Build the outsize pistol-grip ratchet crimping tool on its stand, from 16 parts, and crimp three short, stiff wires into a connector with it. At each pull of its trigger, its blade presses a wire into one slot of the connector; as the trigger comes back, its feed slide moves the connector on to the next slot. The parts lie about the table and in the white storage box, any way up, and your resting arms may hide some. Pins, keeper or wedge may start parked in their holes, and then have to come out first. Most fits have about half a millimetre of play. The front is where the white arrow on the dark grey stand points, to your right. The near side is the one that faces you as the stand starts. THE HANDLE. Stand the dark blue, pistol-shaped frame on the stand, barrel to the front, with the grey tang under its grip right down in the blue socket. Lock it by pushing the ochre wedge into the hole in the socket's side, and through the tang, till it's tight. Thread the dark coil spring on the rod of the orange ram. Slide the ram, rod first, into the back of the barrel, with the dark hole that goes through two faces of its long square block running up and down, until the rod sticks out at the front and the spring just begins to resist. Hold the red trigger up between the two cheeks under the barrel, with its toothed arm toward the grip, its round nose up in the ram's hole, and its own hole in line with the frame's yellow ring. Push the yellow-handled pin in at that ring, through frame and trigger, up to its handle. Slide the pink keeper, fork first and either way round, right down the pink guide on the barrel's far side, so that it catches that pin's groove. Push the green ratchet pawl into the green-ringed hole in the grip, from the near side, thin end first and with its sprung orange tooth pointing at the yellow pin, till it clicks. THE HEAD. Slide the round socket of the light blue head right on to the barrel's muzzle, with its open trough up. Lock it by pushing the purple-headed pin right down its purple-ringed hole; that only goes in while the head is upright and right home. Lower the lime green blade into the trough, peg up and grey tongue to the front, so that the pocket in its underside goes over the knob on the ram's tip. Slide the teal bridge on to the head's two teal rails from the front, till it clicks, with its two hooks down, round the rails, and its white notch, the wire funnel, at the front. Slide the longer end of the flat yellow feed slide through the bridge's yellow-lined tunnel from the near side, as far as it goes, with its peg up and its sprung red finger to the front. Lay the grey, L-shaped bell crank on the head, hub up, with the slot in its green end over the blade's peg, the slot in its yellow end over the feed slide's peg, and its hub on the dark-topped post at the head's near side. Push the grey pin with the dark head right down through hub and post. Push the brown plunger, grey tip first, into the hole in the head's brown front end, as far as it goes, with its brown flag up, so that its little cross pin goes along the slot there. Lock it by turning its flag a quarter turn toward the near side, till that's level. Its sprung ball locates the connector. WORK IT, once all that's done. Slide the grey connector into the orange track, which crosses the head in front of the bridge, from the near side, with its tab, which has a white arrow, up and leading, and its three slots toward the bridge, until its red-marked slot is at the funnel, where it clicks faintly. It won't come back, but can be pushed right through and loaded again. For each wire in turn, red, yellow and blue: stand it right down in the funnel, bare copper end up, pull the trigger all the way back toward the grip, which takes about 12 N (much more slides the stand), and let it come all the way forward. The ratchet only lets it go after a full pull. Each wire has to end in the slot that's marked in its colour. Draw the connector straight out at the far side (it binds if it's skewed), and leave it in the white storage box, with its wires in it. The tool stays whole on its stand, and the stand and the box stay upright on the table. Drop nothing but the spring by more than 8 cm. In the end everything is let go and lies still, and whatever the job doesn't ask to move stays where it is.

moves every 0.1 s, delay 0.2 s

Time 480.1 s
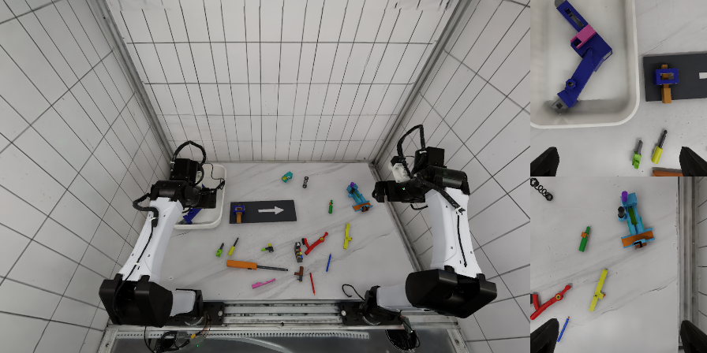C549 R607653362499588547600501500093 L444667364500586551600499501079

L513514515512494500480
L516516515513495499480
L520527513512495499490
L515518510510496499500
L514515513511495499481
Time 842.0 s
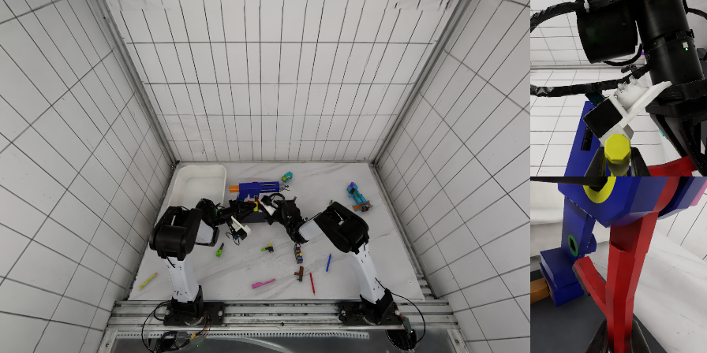C549 R493708389426522563560479578014 L491685370594499534500600500015

R498499499500500500490 L499500509500497500490
R498500497498500500490 L499500509500497500490
R497500496497500500490 L500500509500497500490
R498500496497500500490 L500500509500496500490
R499499497496499500490 L500500509500496500490
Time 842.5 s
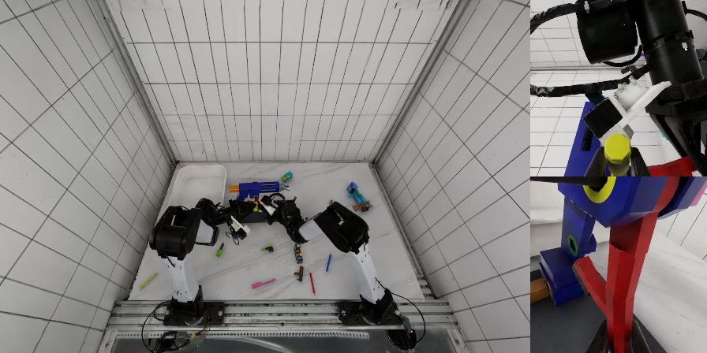C549 R493708389426522563560479578014 L491685370594499533500600500015

R499499498497499500490 L499500510500496500490
R499499498498499500490 L499500510500496500490
R499499498 L500500509500496500490
R499499498 L500500509500496500490
R499499498 L500500509500496500490
R499499498 L499500510500496500490
R499499498 L499500510500496500490
R499499498 L499500510500496500490
R499499498 L500500509500496500490
R499499498 L500500509500495500490
R499499498 L500500509500495500490
R499499498 L499500510500495500490
R499499498 L499500510500495500490
R499499498 L499500510500495500490
R499499498 L499500510500495500490
R498499498498499500514 L499500510500495500490
R499499498498500500509 L499500510500495500490
R499499498498500501507 L499500510500495500490
R491476500503498508500 L500501503500497500490
R489471500504497509500 L499501499
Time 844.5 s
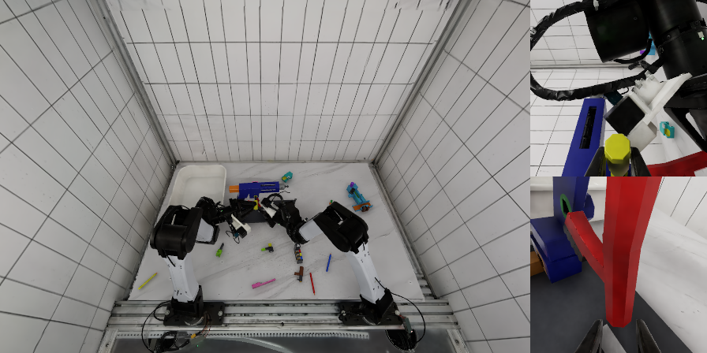C549 R496716388429532563560479578023 L491684372593500536500600500015

R489472500505497509500 L499501498
R490472500505497509500 L499501497
R490472501505497508500 L499501497
R491473501505498507500 L499501497
R492475502505498506500 L499501498
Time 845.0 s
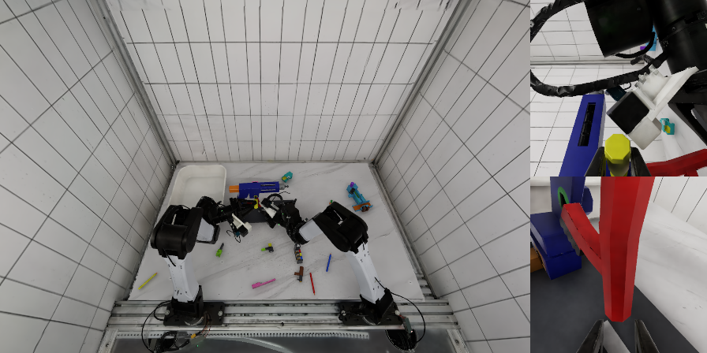C549 R496715388428531563560481578023 L491684373593499537501600500015

R494477503505499505500 L500501498
R496481503504499504500 L500501498
R497488502503500503500 L500501498
R499495501
hold
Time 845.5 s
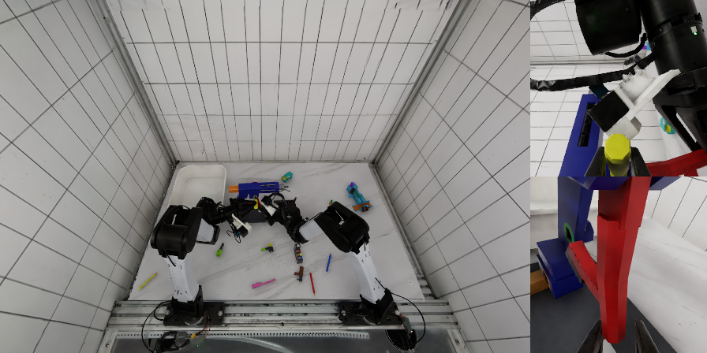C549 R494709389426524563560481578023 L491684372593499537500600501015

R500502501
R500502501
R501502501
R500502501
hold
R500502500
R500502500
R500502500
R500502500
R500502500 L500500504
R500502500 L500500507499501500490
R500502500 L499500510
R500502500 L499500512
R501503499 L499500514
R501504499 L499500515
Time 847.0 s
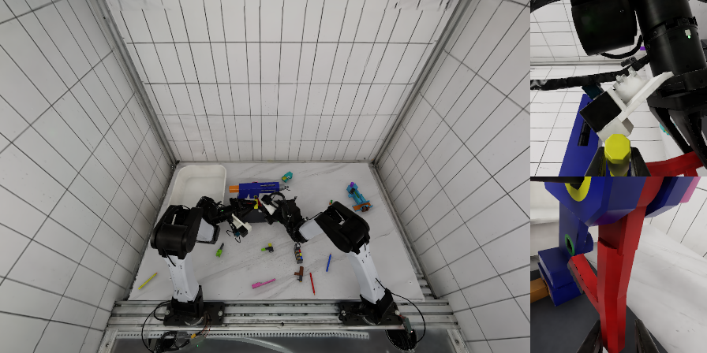C549 R494708389426523563560481578023 L491684373593500536500600500015

R501504499 L499500515
R501504499 L499500512
R501504499 L499500510
R501504499 L499500508
R501504499 L499500507
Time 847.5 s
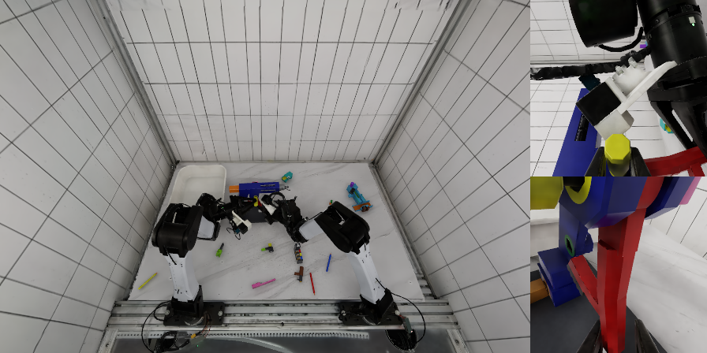C549 R494708389426523563560481578023 L491684376593500536500600500015

R501504499 L499500507
R501504499 L499500507
R501504499 L499500506
R501504499 L500500504
R501504499 L500500502
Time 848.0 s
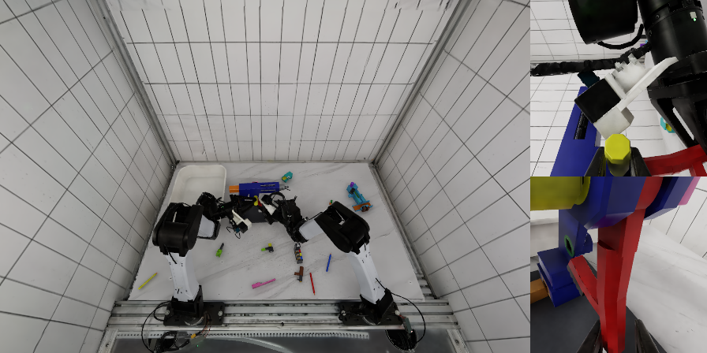C549 R494708389426523563560481577023 L491684377594500535500600500015

R501504499 L500500502
R501503499 L500500502
R501503499 L500500502
R501503499 L500499502
R501503499 L500500502
R500502499 L500500502
hold
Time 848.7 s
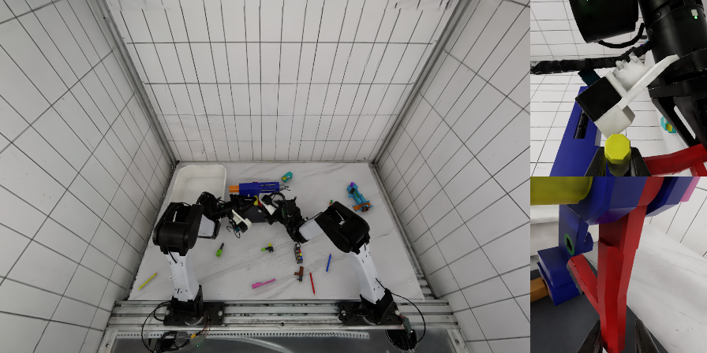C549 R494709389426523563560481577023 L491684377594500535500600500015

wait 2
L500500501
L500500500500500500490
L500500500500500500521
L500500500500500500521
L501500500500500500517
L502497495502503500500
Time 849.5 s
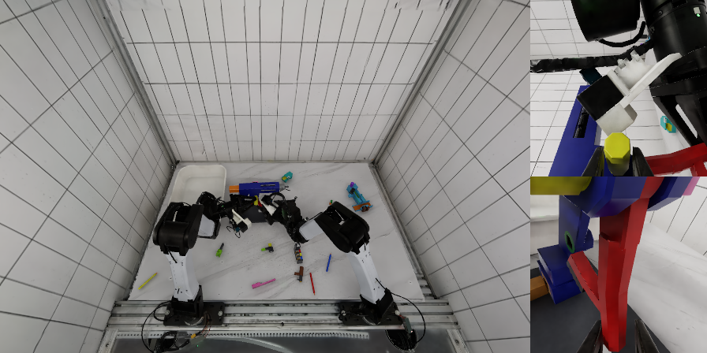C549 R494709389426524563560481578023 L490685379593500538500600498035

L502496494503504500500
L502496493503504500500
L502496494502503500500
L502496495502503500500
L501496496502502500500
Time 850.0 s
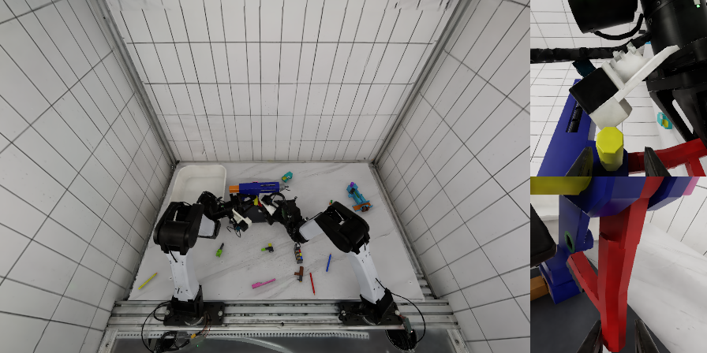C549 R494709389426524563560481578023 L490686378593500537500600498035

L501496497
L501496498
L500497498
L500497499
L500498499
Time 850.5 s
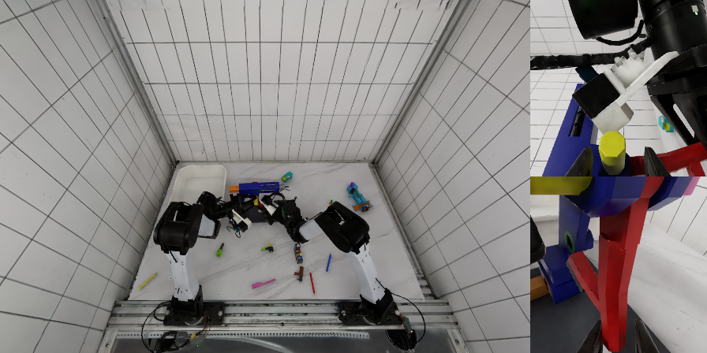C549 R494709389426524563560481578023 L491685378593500536500600499035

L500498499
L500498499
hold
hold
hold
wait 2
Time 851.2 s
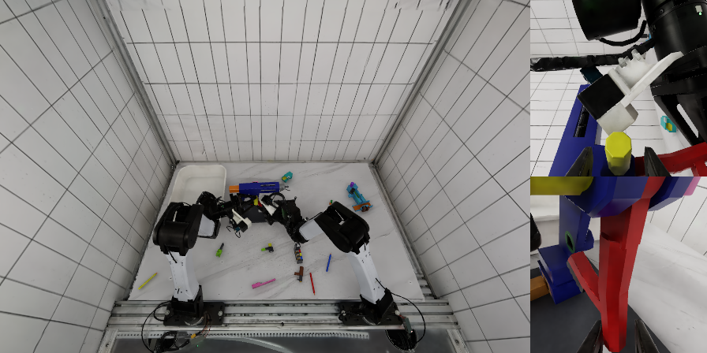C549 R494709389426524563560481578023 L491684377593500536501600500035

hold
R511502490500498499500 L493501496501501500500
R522504480500497498500 L485501492
R525502478500497498500 L483500491501502500500
R516484475501494494500 L478499491501501500500
R510476473499491489500 L477498492501501500500
R506473465497488484500 L483499493
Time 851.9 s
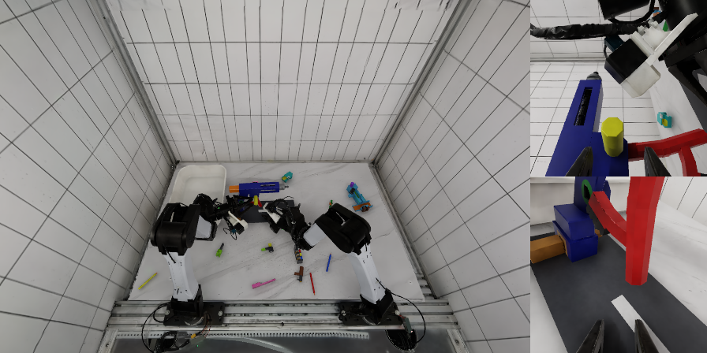C549 R501716379427534559557481580023 L485685375593500536500600500035

R505476460495486482500 L491499495
R503489464495488484500 L499499496
R505499459493487482500 L500500497
R507503456491487479500
R507500461492488482500
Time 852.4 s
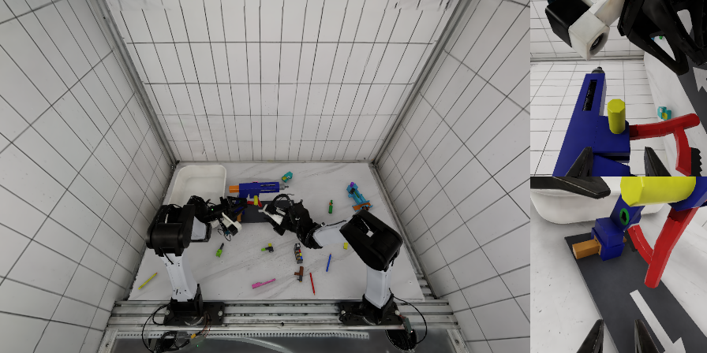C549 R502706369427546551544475586023 L481685374593499536500600501035

R506492459493487483500
R505490459493486482500
R503489466495488485500
R502486463495487485500
R505488460495487483500
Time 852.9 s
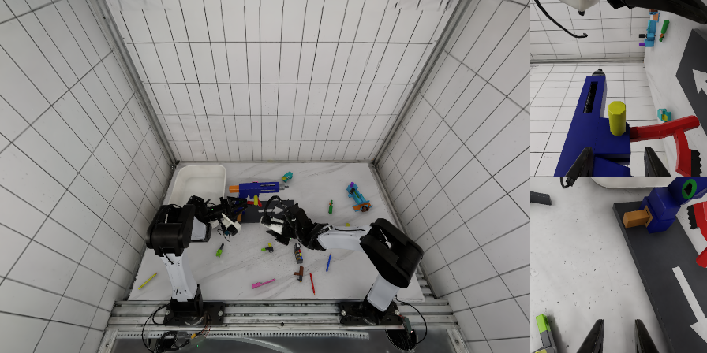C549 R504705352434567534524476594023 L481685374594499535501600501035

R505490467496489485500
R506491466496489485500
R508493465495488483500
R506495458494486481505
R505495455494485481505
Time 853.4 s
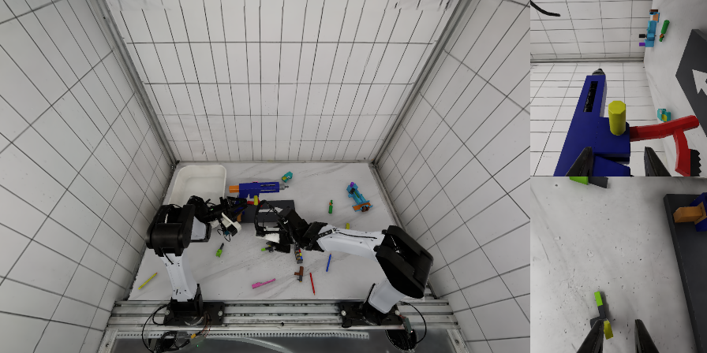C549 R504705340443580521507480598023 L481685374594499535501600500035

R507500454494486480500
R510506454493486478500
R511512457493487478500
R511515462493488480500
R511513468494490483500
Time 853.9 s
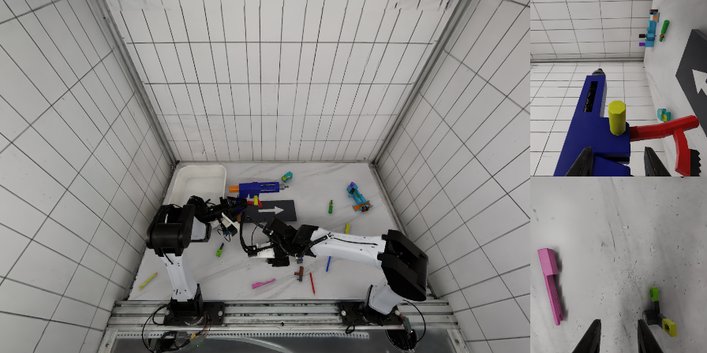C549 R502705322460591506484487598027 L481685374594499535501600500035

R508510475495492486500
R505506481497493490500
R503505485497495492500
R503503488498495494500
R502502490498496495500
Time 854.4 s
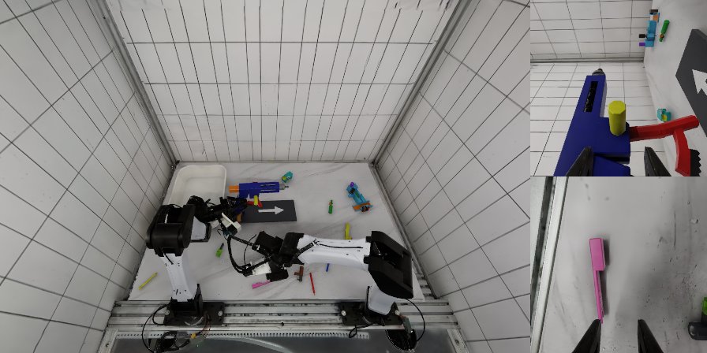C549 R504710312475597498473495596027 L481685374594499535501600500035

R501501491498496495500
R501501491498496495500
R500501491498496496500
R502501492498497496500
R502499495498497497500
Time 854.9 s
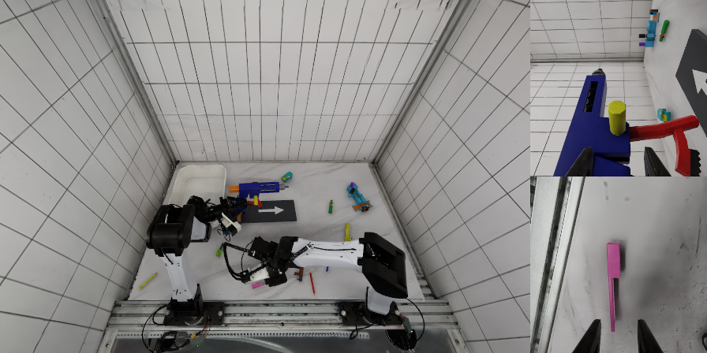C549 R503712309479598496469497595027 L481685374594499535501600500035

R502498497499498498500
R502497498
R502497498
R502497498
R502497498
R501496498
R501497498
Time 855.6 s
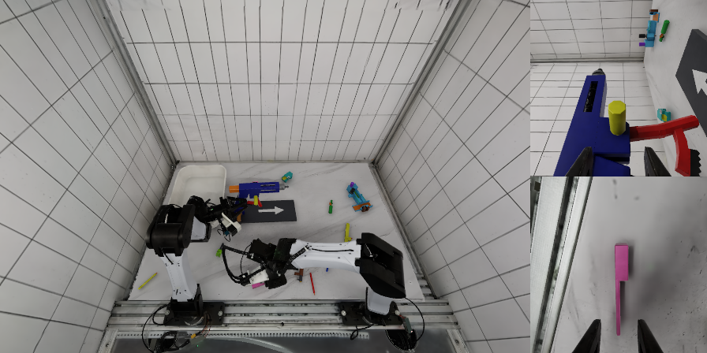C549 R503713308481598495468498595027 L481685374594499535501600500035

R500498498
hold
hold
hold
hold
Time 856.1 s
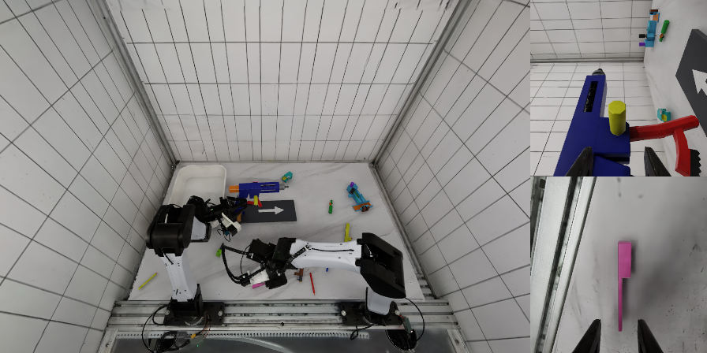C549 R504712308482598495467499594027 L481685374594499535501600500035

R496510500
R492520501500500503500
R495528500499500501500
R499531498
R502524498
R502514498
R500507499
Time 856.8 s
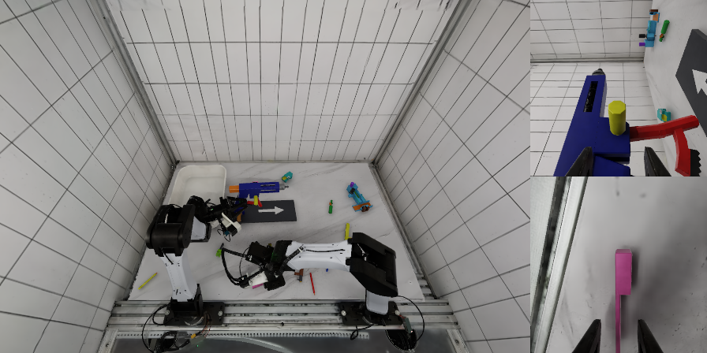C549 R503720308482598494467500594027 L481685374594499535501600500035

R501505499
R503505498
R503506498499500499472
R503505498499500498472
R502503499500500499491
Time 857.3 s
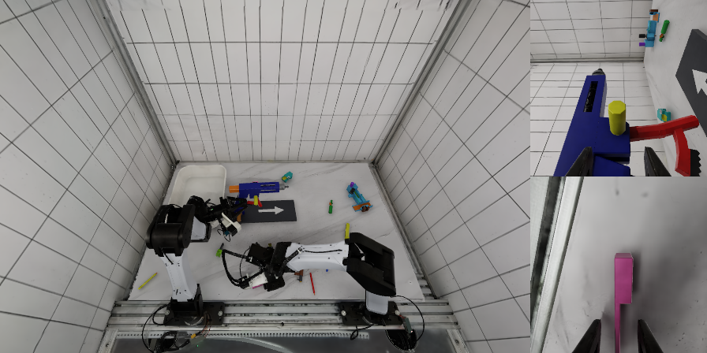C549 R503721308481598494467499594009 L481685374594499535501600500035

R502503500
R502503499
R502503499
R502488500
R502473500
R501473500
R498474502
R497478502
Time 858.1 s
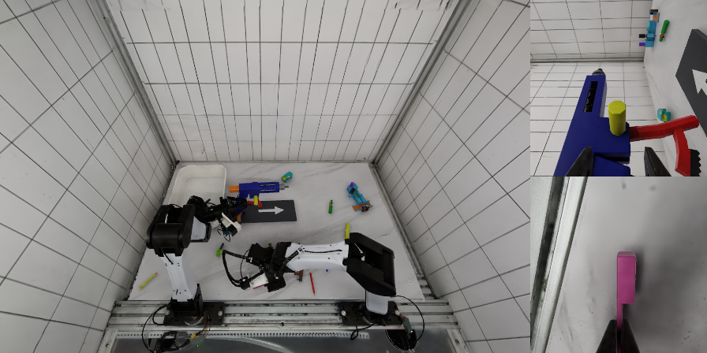C549 R504719307484598493466501594003 L481685374594499535501600500035

R496480503501501503497
R494480504502501504497
R493479504502501505497
R493482504502500505497
R496488503501500503497
